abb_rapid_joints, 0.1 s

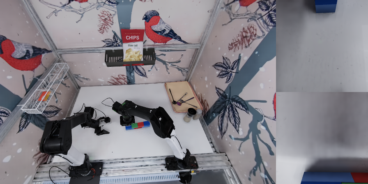R joints 53 127 106 -68 2 47, 264 38 56, 1 1 -100, 8 -100 -1, 0. L joints 2 94 45 -39 43 87, 253 193 42, 3 -68 -73, -100 -5 0, 71. Camera -125 -28 871, 66 -2 -75, -5 -100 -2
T_ROB_R: MoveAbsJ [53.0,127.4,106.4,-68.5,2.0,47.4], vmax, fine, tool0;
T_ROB_R: g_MoveTo 0.0;
T_ROB_L: MoveAbsJ [1.7,94.4,45.3,-38.7,42.9,87.1], vmax, fine, tool0;
T_ROB_L: g_MoveTo 71.4;

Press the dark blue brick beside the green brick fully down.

T_ROB_R: MoveAbsJ [52.2,125.2,110.6,-75.6,1.4,45.6], vmax, fine, tool0;
T_ROB_L: MoveAbsJ [1.4,94.0,45.8,-39.3,42.9,86.7], vmax, fine, tool0;
T_ROB_L: g_MoveTo 72.2;
